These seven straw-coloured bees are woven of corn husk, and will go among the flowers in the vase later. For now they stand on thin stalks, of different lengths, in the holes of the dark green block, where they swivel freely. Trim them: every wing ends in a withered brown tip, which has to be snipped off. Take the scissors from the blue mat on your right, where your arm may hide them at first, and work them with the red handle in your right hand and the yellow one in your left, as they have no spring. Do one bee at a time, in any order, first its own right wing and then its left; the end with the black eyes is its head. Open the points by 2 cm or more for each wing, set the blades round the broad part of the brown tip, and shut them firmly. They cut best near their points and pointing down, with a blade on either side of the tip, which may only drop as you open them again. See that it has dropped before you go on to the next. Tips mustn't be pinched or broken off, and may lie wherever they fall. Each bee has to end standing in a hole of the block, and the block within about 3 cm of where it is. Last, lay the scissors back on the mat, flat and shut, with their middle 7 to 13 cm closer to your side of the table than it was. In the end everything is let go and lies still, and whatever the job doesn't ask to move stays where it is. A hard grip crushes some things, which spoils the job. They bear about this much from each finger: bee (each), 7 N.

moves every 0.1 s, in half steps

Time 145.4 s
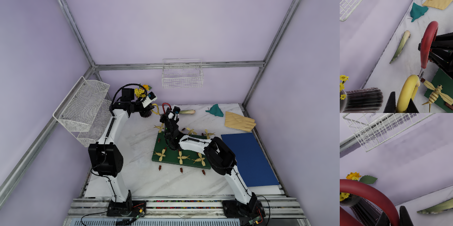C549 R492663404499493600590544504009 L467656401561557555548529417011

R424478462503478488492 L551526477490514501490
R424480462503478488492 L551526477488514501491
R424480462503478488492 L551528477488514501491
R451490475500486492492 L531522486492508498491
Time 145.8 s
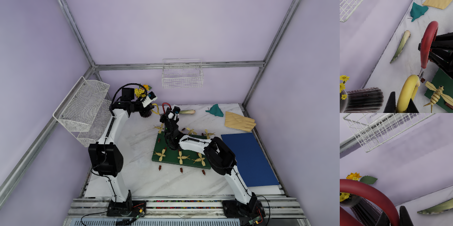C549 R492663404499493600590544504009 L467656401561557555548529417011

R477500489498494496492 L508518494494502494491
R500508500496504500492 L488512501496496492491
R502508500494504500492 L488510501498496492491
R510504499495502514492 L484508501497498480491
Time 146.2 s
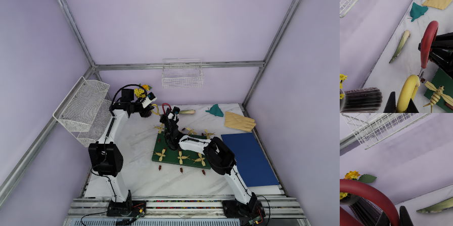C549 R491665404499494600590544503009 L466658402562556554548527417011

R518502499496502528492 L482506499498500468491
R516480497498502528492 L484480497500500472491
R512448497499502522492 L488446497503498480491
R516424509497504514492 L499422510501498488491
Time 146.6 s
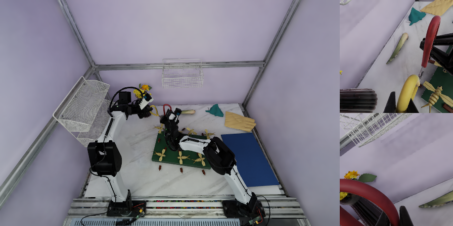C549 R492666404499496600585552503009 L464659402567552553550521416011

R521410521494504508492 L509408525497498490491
R528428528490504503491 L518430531495498490491
R529464526488504499492 L520466527491498489491
R523494517484504495492 L515498523488496493491
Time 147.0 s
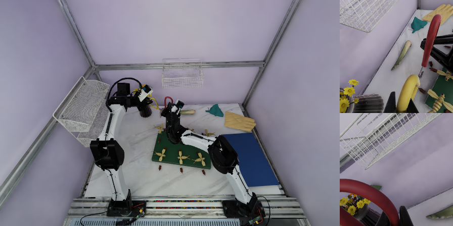C549 R494657409499496600583556503009 L465650407568551552550519416011

R521502515486504493492 L513504521490496495491
R519494515488504495492 L513498519492496496491
R517490513492504498491 L509490517496496496491
R517488513492504500492 L509488517498496496491
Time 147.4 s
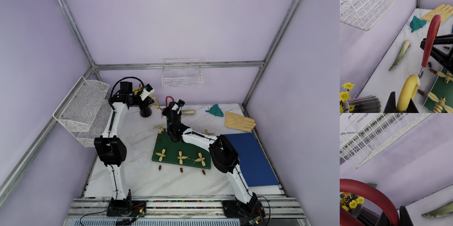C549 R496658411499500600584555500009 L467652410569552550550515415011

R517490513494504500492 L509492517
R517492513494504500492 L509494517498496498491
R516492509494506500492 L507492512
R512492505496506500491 L506492508
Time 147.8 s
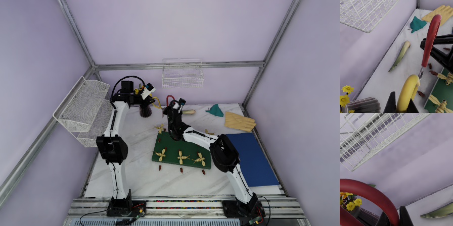C549 R497659413499502600584555500009 L468652411569553549550513415011

R510492503496506500492 L502492506
R510490503496506500492 L502490506
R510490501496506500492 L502490506
R510490501496506500492 L502490506
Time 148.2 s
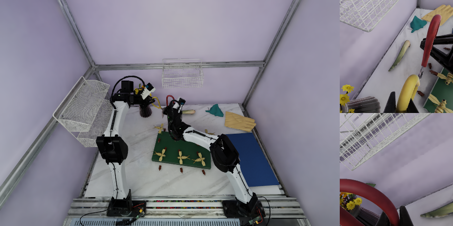C549 R497659413498503600584554500009 L468652411569553549551513415011

R512490501498506500492 L504490506
R512492501498506502491 L504492506
R510494499500506502491 L504492506
R510494499500506502492 L504492504
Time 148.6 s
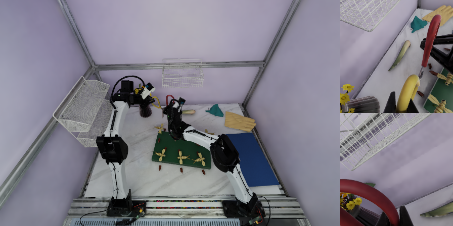C549 R497658413498504600584554500009 L468652411569553550552512415011

R510494499500506502492 L504492504
R510494499 L504492504
R508494498 L502494504
R506494498 L500494504
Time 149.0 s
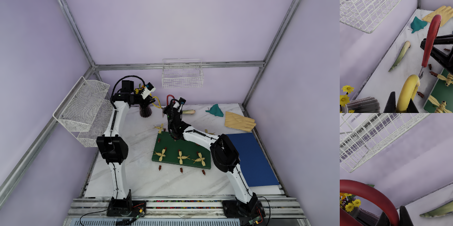C549 R497658413500504600584555498009 L468652411569553550552513415011

R504494498 L498494504
R502496498 L498496504
R502496498 L498496502
L496496502
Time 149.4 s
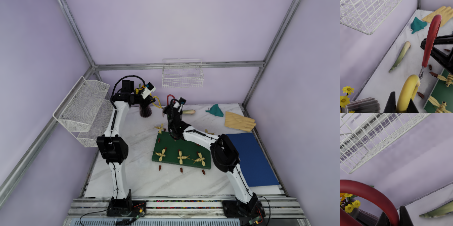C549 R498658413501504600583555497009 L469651411569553550552513415011

L496498502
L496498502
L496498502
L496498502
L496498502
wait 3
R504502496 L506502496
R511504491 L515504491
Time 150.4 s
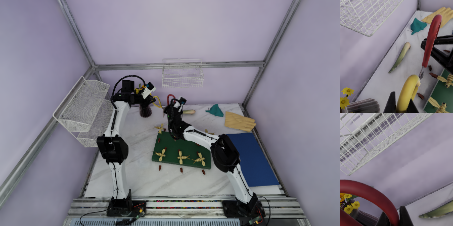C549 R499658413502504600584555496009 L470651412570552550551512415011

R531510478 L533510478498500500491
R548512465500498500492 L546510465
R556514459 L555510457
R554512463506496506492 L548508459504496502491
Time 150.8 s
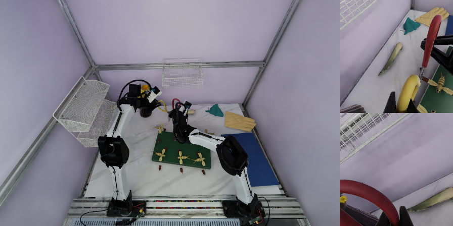C549 R508663407504508600586551493009 L479657406571553546550508414011

R546512473506496508492 L540508466506496502491
R529508484506496508492 L523506479506496502491
R512516493506496508492 L511514489506496502491
R504520498506494508492 L500516492506496504491
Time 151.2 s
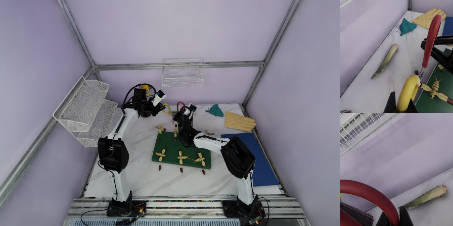C549 R514666404504508600586551493009 L484660403572552546550507414011

R498524498506494508492 L498520494506496504491
R498524500506496508492 L494518496504496506491
R496520502506496508492 L492516496506496506491
R494518502508496508492 L492514496506498506491
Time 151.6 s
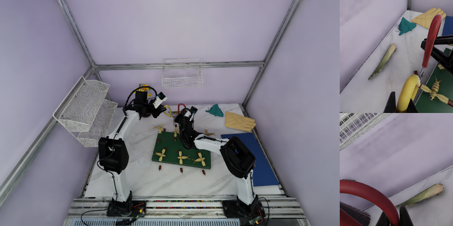C549 R515669403504508600586551492009 L486663402572552546550507414011

R490518501506494508492 L492512496504498508491
R488520503506494504492 L494514496503498510491
R486524503506494500492 L494520496503498514491
R484528503504494498492 L494524496503498516491
